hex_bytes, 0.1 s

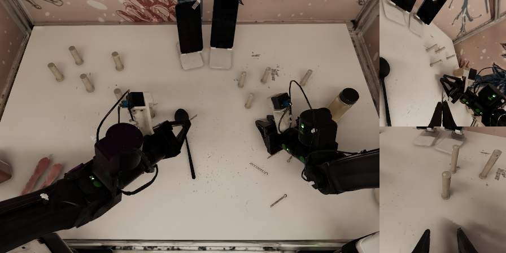R 200 660 341, -39 53 75, 89 2 46, 35. L -14 537 271, 66 30 69, 56 -81 -18, 2. Camera 700, -1 90 44, 100 1 0

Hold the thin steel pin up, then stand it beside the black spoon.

8027FB8018037F7801A02800800800800800800FFF
